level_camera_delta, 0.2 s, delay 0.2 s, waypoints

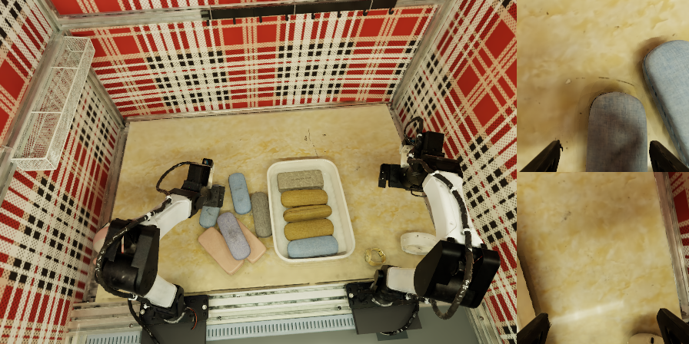R 406 809 441, 6 92 39, 99 0 -15, 92. L -188 918 460, 7 85 52, 99 2 -16, 77. Camera 977, -2 86 51, 100 2 0

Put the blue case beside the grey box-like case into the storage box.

R500501499500500500500 L506529499501503498499
